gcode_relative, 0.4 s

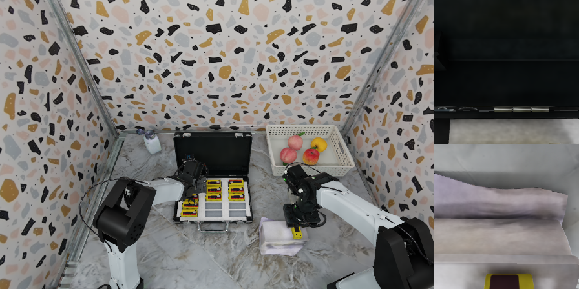R 225 -217 83, -1 0 -100, 4 -100 0, 47. L 429 156 29, 64 2 -77, 4 -100 0, 81. Camera -126 47 873, 67 0 -74, 1 -100 0

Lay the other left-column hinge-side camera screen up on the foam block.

T1 G91 G1 X2.8 Y19.3 Z41.0 A9.0 B-7.7 C5.5 S49.0
T2 G91 G1 X1.2 Y-0.3 Z0.8 A-0.1 B-0.2 C0.0 S47.5
